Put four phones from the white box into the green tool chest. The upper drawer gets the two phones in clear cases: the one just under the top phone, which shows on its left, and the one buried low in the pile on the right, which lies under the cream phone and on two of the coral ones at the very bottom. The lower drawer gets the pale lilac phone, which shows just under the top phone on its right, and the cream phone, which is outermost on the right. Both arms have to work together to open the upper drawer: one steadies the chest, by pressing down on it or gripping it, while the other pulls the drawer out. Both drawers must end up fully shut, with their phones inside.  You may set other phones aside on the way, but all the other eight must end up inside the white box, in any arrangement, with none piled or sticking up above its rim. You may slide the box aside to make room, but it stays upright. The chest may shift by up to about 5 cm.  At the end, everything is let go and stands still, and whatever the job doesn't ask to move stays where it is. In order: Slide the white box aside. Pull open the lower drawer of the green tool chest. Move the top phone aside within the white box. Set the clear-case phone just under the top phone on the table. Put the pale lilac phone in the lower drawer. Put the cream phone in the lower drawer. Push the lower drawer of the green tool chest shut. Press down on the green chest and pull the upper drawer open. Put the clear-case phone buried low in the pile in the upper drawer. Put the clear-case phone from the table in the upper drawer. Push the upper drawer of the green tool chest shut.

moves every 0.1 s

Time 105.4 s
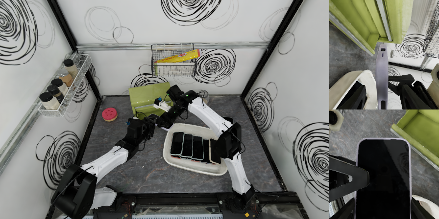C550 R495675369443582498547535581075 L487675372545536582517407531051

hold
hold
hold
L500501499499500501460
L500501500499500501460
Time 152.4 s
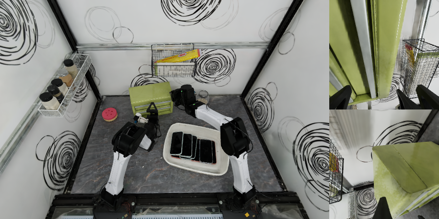C550 R509666426449531580513595471000 L482683408499481598500402481093

R484495515502500508500 L500502501
R486497511502500506500 L500502501
R487499508502499504500
R487501507502499503500
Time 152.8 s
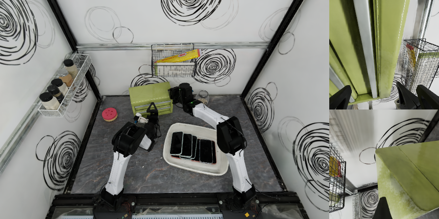C550 R507665430448528581508596472000 L482684408499482598501402482093

R487502507502499503500
R487502506501499502500
R487503505
R489503503
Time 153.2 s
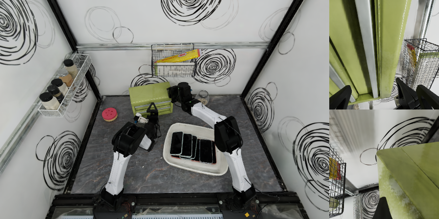C550 R505665433448527581507596473000 L482684408499483598501402483093

R491503500
R492504499 L499498500
R492504498
R492503498
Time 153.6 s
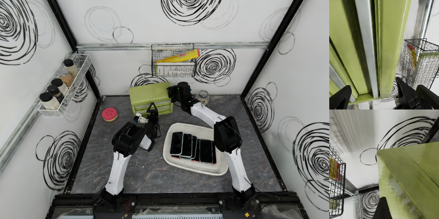C550 R505665433448527581507596472000 L482684408499483598501402483093

R493503498
R494503499
R496501500
R498499501
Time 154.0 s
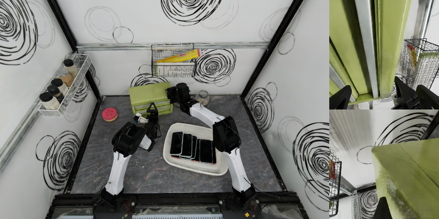C550 R503667432447528580507595471000 L482684408499483598501402483093

R500496501
R500495501
R500495501
R500496500
